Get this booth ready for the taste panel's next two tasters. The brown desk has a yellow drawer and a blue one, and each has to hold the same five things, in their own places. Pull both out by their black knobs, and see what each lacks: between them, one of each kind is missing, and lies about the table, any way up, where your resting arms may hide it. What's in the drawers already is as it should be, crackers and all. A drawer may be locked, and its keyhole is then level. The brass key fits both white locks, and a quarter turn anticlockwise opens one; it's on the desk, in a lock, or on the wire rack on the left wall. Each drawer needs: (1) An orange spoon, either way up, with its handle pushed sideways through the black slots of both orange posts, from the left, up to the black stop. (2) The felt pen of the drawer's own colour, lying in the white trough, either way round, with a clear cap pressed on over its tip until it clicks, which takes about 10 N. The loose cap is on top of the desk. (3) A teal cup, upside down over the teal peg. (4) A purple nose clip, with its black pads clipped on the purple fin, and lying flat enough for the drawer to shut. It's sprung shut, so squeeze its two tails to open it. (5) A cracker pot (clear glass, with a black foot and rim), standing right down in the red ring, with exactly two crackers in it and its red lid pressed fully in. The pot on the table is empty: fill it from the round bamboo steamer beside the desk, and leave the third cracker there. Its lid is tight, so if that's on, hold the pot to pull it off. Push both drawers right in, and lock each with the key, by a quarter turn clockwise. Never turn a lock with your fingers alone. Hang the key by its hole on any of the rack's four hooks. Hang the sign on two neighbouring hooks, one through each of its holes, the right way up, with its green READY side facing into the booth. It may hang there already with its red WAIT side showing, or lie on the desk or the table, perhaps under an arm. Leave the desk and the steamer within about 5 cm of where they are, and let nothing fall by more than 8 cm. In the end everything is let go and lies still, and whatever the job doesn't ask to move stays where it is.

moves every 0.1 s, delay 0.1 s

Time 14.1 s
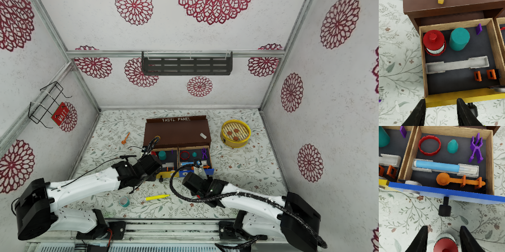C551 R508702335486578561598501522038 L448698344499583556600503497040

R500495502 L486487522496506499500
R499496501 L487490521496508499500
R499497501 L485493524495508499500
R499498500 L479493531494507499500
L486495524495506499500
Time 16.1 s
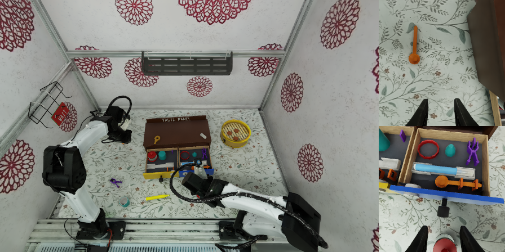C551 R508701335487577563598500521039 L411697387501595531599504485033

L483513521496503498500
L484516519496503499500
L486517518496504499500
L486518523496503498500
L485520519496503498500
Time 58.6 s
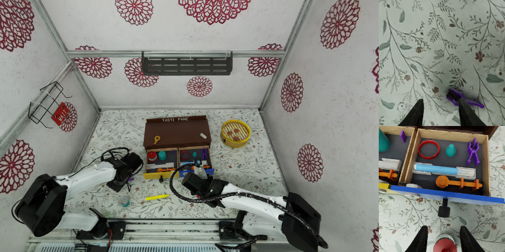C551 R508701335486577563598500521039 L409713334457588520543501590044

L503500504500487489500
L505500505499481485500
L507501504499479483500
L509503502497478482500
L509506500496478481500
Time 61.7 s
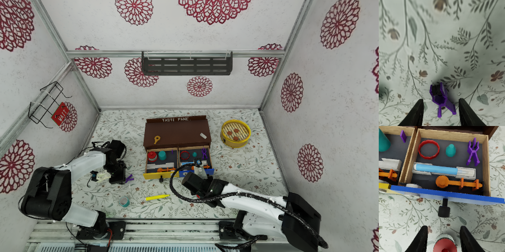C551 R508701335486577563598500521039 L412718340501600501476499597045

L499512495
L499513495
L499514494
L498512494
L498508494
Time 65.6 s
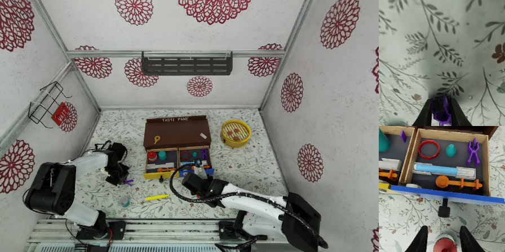C551 R508701335486577563598500521039 L411723339500600498539502592023

L498500504
L499500503
L499500502
hold
hold
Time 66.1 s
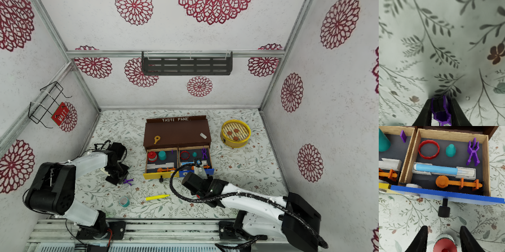C551 R508701335486577563598500521039 L411723340500600499540501592023

hold
L500499500500508500490
L500498500500515500490
L500498499500522500490
L499498498500525501490
L499499497499527501490
L498500496499528501490
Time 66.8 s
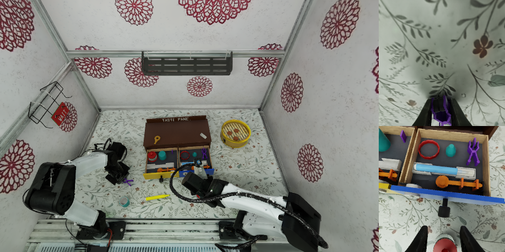C551 R508701335486577563598500521039 L411723341501600501557499582023

L498500496499521501490
L498500495498513501490
L497500495498507502490
L497500495498504502490
L497500495498502502490
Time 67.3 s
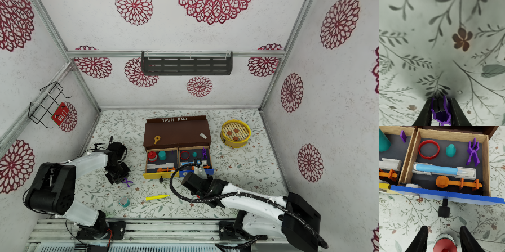C551 R508701335486577563598500521039 L411723341501600501571498570023

L497500495
L497500495
L498500495
L498500496
L499500498
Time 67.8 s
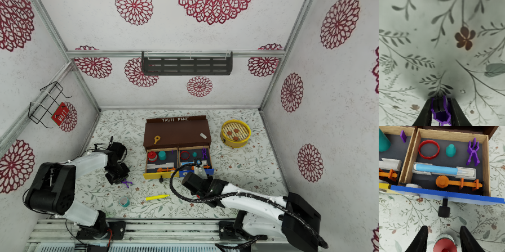C551 R508701335486577563598500521039 L411723340500600500573500569023

hold
hold
hold
hold
L501500500500500499521
L501500500500500499521
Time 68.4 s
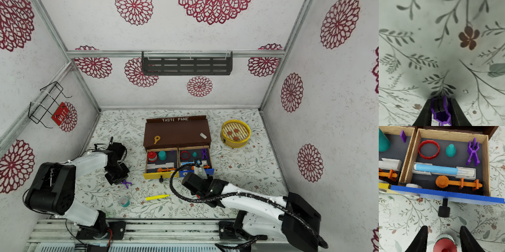C551 R508701335486577563598500521039 L410723340499600499573501569025

L502500500500500499516
L502499502
L502499503
L502499503
L503485502502500499500
L504472501502499500500
L510469499507495506500
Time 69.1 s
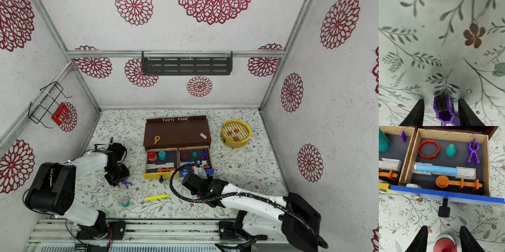C551 R508701335486577563598500521039 L410723338498600498573503569043

L514472499512490511500
L517482493513487515500
L512490491513482517500
L503496493510483513500
L500496495511483513500
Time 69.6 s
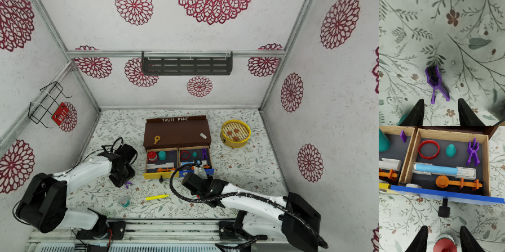C551 R508701335486577563598500521039 L418715336486598510569503573043

L501494497511484512500
L503494496511486512500
L501495497509489509500
L498496499508489509500
L499496499507490509500
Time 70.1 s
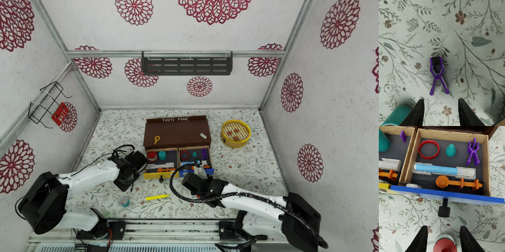C551 R508701335486577563598500521039 L421714334473595517558502581043

L502496498507491510500
L503494499508491509500
L503492501509491508500
L500492502507493506500
L498494503505495505500
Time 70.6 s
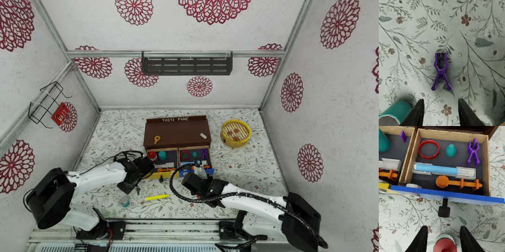C551 R508701335486577563598500521039 L423714332463591521552502586043

L497494503503496504500
L498495503502498503500
L499495503502499502500
L499496502502500502500
L499496502
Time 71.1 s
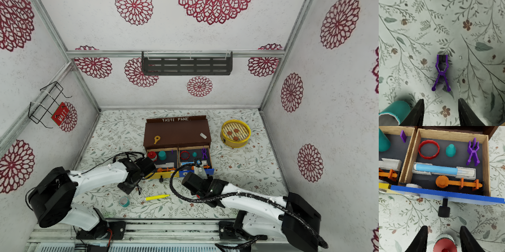C551 R508701335486577563598500521039 L422714332461589521548501588043

L500497501
hold
hold
hold
hold
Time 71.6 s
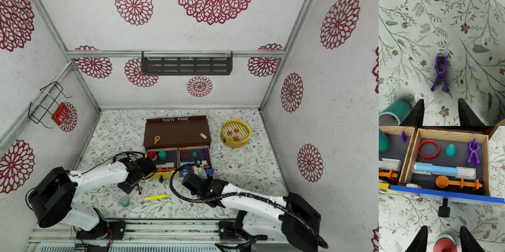C551 R508701335486577563598500521039 L422713333459589523548500588043

L498509501
L496515502500501500500
L495520502500502500500
L495518501
L496515503
L497513505
L496514504
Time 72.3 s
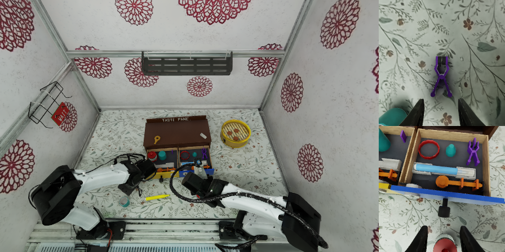C551 R508701335486577563598500521039 L421717333459588523550500587043

L496513503
L496512502
L496512502
L495513502
L495511502
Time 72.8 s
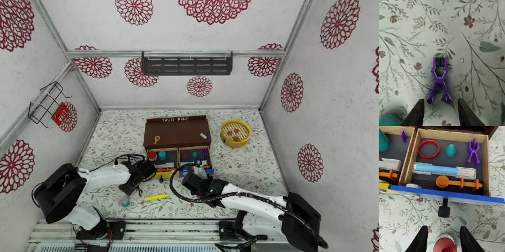C551 R508701335486577563598500521039 L421721334460588523550500586043

L496508501
L497505501
L497505500
L496505500
L496505499
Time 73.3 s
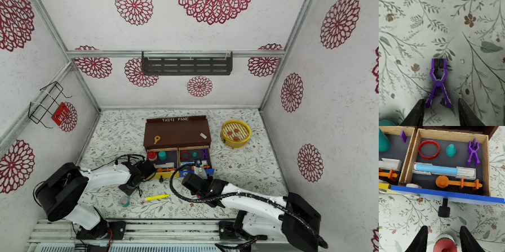C551 R508701335486577563598500521039 L421722334460588524550500586043

L497504499
L499502500
hold
hold
hold
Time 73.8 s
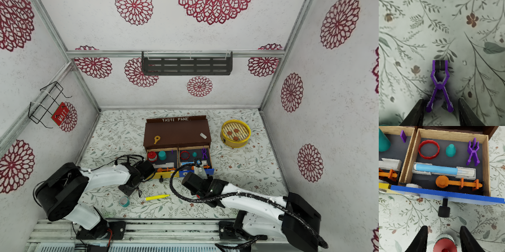C551 R508701335486577563598500521039 L420723334460589524550500586043

hold
L499500499500501500472
L499500499500501500472
L500499500500501500485
hold
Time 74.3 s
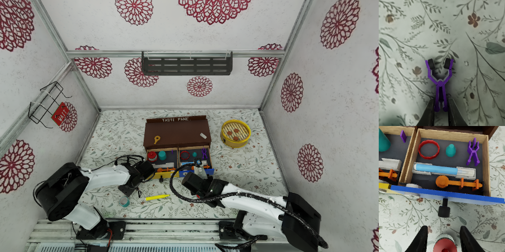C551 R508701335486577563598500521039 L419723334459588524551501586017

hold
L501499501
L502483501
L503467502
L511447507500504499500
L517435510500508500500
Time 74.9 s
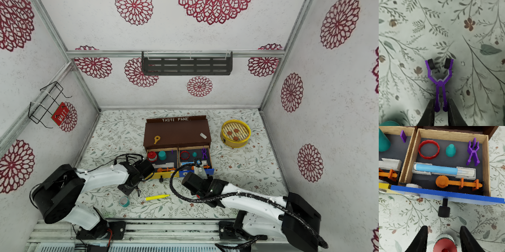C551 R508701335486577563598500521039 L420718335460588525552499586017

L521433509498513502500
L522435506496515504500
L528444509495520505500
L534452514495523505500
L536471516495524506500
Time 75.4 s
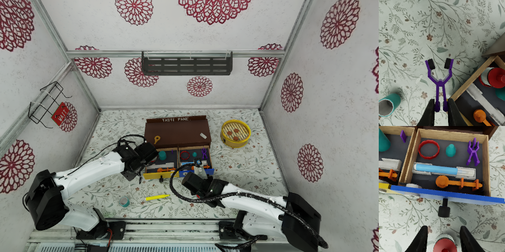C551 R508701335486577563598500521039 L430694342467588533562494578017

L537485516495524506500
L532493513496521504500
L535496516498521503500
L539497519499522501500
L540498520500520499500
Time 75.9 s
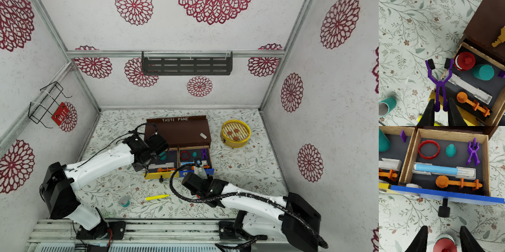C551 R508701335486577563598500521039 L444687350472588538582501557017

L543503522501520498500
L546506522501521497500
L546508521500520497500
L546514521500520496500
L546519520500519495500
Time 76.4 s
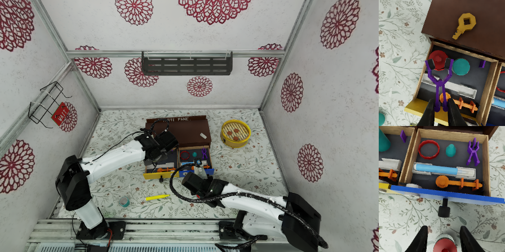C551 R508701335486577563598500521039 L455690357479588543593504537017

L539517516501516495500
L537519514501514495500
L534519512501512494500
L532521511501511494500
L527519507500509495500
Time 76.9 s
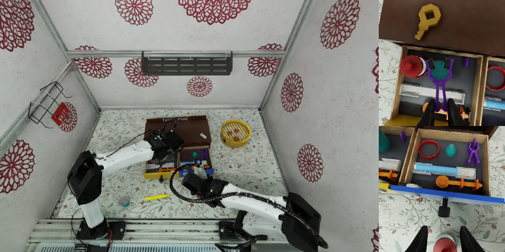C551 R508701335486577563598500521039 L463697362485588545597505523016

L524518505500508496500
L522515504500507496500
L521515503500507496500
L520514502500506496500
L519513501500505496500
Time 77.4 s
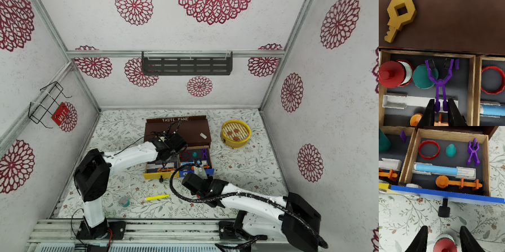C551 R508701335486577563598500521039 L467703365489588546599504516016

L519512501500505496500
L518512501499505496500
L518512501499505496500
L516510500499504496500
L514507499499503496500
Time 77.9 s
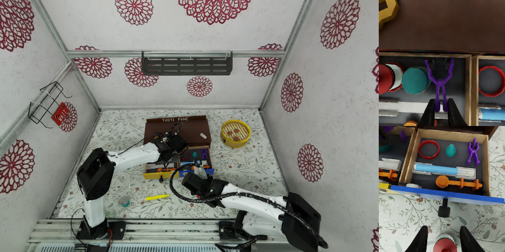C551 R508701335486577563598500521039 L470706366490588547599504512016

L513505499499503496500
L512505498499503496500
L512505498499502496500
L512505498499502496500
L510504499500502497500
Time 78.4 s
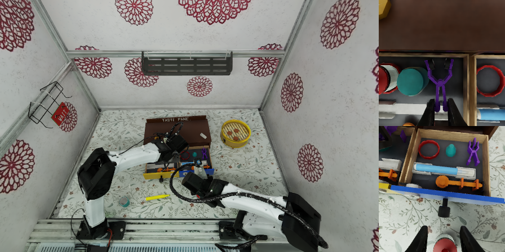C551 R508701335486577563598500521039 L471707366492588547599503511016

L508503499
L504501499
L502500500
hold
hold
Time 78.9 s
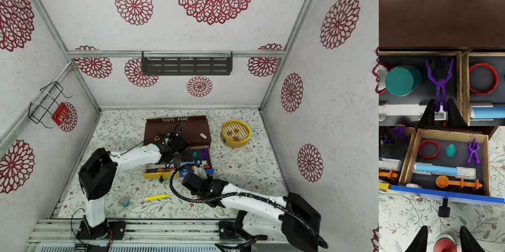C551 R508701335486577563598500521039 L473708366495588547600500509016

hold
L500502500495501500500
L501504499491503500500
L501503500491503500500
L501499501495502499500
L498497502
L498496503
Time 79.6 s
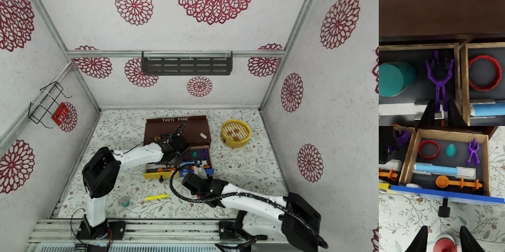C551 R508701335486577563598500521039 L474711364496592540600501505016

L497500504
L497504504
L497507504
L497506504
L497506504
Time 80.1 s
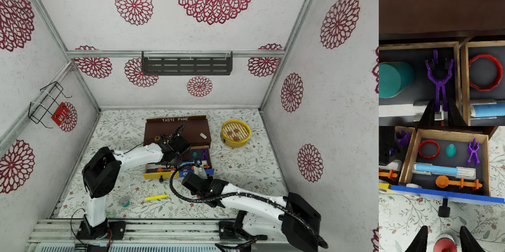C551 R508701335486577563598500521039 L475711364497592540600501505016

L497506504
L497508504
L497508504
L497505504
L497503504
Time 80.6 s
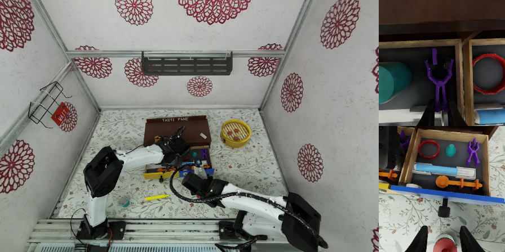C551 R508701335486577563598500521039 L475714364497592540600501505016

L497502503
L497502503
L497502503
L497502503
L498502503
L498501502
hold
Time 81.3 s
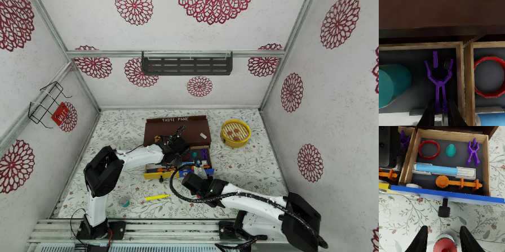C551 R508701335486577563598500521039 L474715365497592540600500506016

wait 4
L498500499
L496500500
L496500500
L497500499
L499499499500500500516
L499498499500500500516
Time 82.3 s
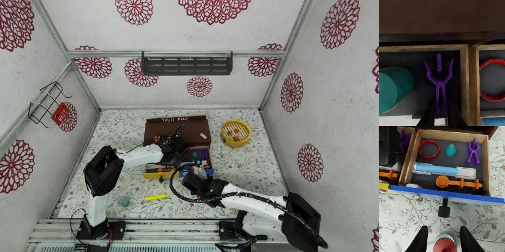C551 R508701335486577563598500521039 L473715366497592540600501506020

L500498499500500500508
L500498499
L500498499
L500498499
L500483497
L500468495
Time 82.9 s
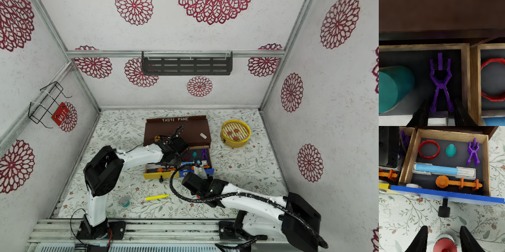C551 R508701335486577563598500521039 L473716365497592539600501506032

L491454485497502500500
L483442476495504499500
L476445470493505498500
L471455468492506498500
L467471466489506500500
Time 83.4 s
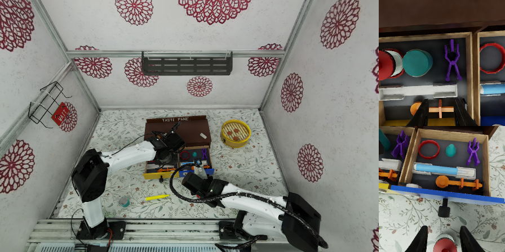C551 R508701335486577563598500521039 L468702359497594534600502503032

L475486473490505501500
L476491471490506501500
L475492470490506500500
L469489466489507500500
L477487475492505499500
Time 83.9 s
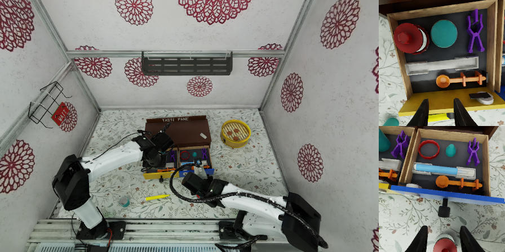C551 R508701335486577563598500521039 L456699349497598521600504497032

L478489474492506499500
L476494470491506500500
L469496464489507500500
L477494473492505500500
L477495473492506499526
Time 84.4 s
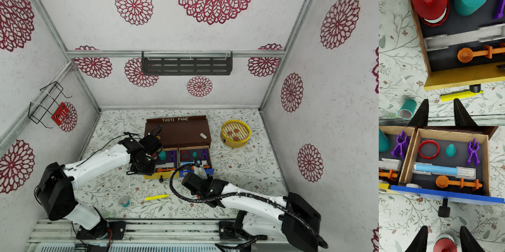C551 R508701335486577563598500521039 L446697338496599509600505491032

L476498471491507499526
L468501465488507500513
L477498473491505500500
L479503473491506500500
L478508471490507499500
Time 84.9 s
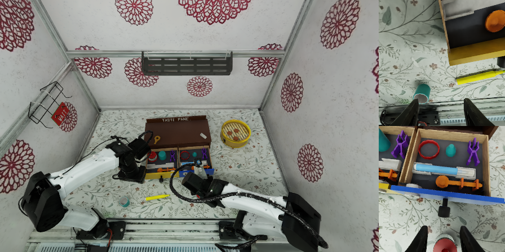C551 R508701335486577563598500521039 L435698329496600499599504485057

L477509472491506500500
L479510474492505499500
L483510478493505499500
L484512480493505499500
L489508486496504499500
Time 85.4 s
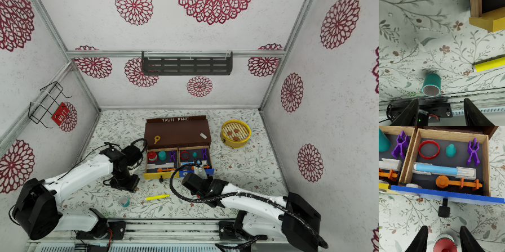C551 R508701335486577563598500521039 L426704320494599487598504480057

L492506489497504498500
L494505491498503498500
L495505492498502498500
L496504493498502498500
L496503494
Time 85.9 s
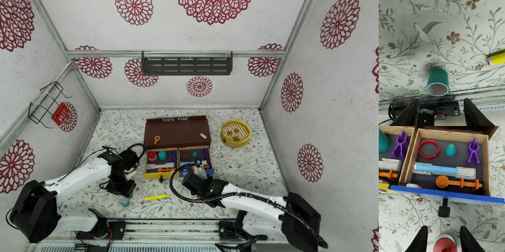C551 R508701335486577563598500521039 L422707316492598482597503476057

L496503495
L496503494499501498500
L497503494
L499501496
L500499497
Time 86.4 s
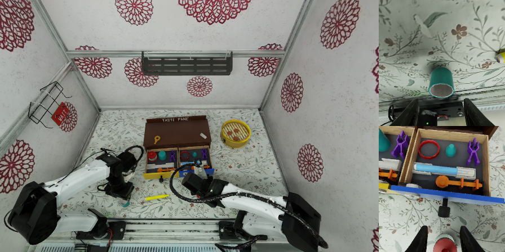C551 R508701335486577563598500521039 L420710314493598480597502475057

L501498499
L501498499
L501498499
L501498498
L501498498
L501499498
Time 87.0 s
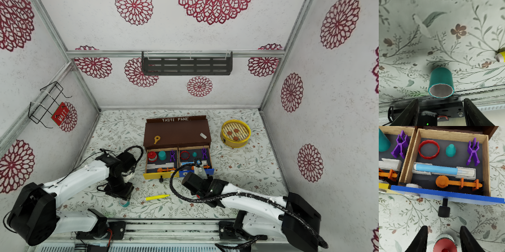C551 R508701335486577563598500521039 L420710314493598481597502475057

L500500498
L499500498
hold
L499508497
L498515496
L499518497499501501500
